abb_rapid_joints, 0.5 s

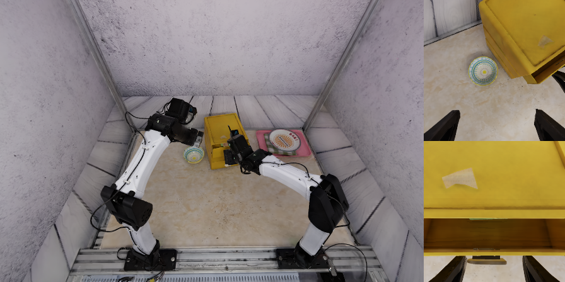R joints 39 101 80 -26 20 19, 411 -48 186, 72 14 -68, 20 -98 1, 63. L joints -22 102 116 -70 1 2, 403 147 306, 53 -22 -82, -38 -92 0, 84. Camera -124 61 884, 66 -1 -75, -1 -100 0
T_ROB_R: MoveAbsJ [39.3,101.2,80.4,-26.1,19.9,18.8], vmax, fine, tool0;
T_ROB_R: g_MoveTo 63.1;
T_ROB_L: MoveAbsJ [-21.6,101.6,116.1,-70.3,1.2,1.8], vmax, fine, tool0;
T_ROB_L: g_MoveTo 83.7;

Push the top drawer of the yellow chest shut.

T_ROB_R: MoveAbsJ [37.9,106.7,87.2,-24.7,18.5,16.3], vmax, fine, tool0;
T_ROB_R: g_MoveTo 62.1;
T_ROB_L: MoveAbsJ [-21.2,103.0,116.3,-70.6,0.4,1.1], vmax, fine, tool0;
T_ROB_L: g_MoveTo 82.8;
